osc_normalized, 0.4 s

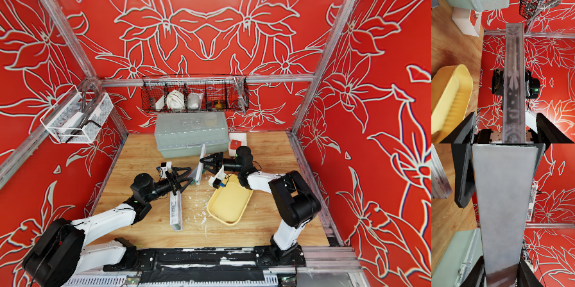R 323 -3 228, 15 99 -1, 2 1 100, 32. L 269 55 218, 49 -87 -6, 6 -4 100, 66. Camera -134 -63 859, 67 0 -74, -3 -100 -3

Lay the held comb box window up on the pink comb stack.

[0.000, 0.002, 0.000, 0.000, 0.000, -0.005, 0.44, 0.091, -0.085, -0.003, -0.002, 0.005, 0.020, -0.45]
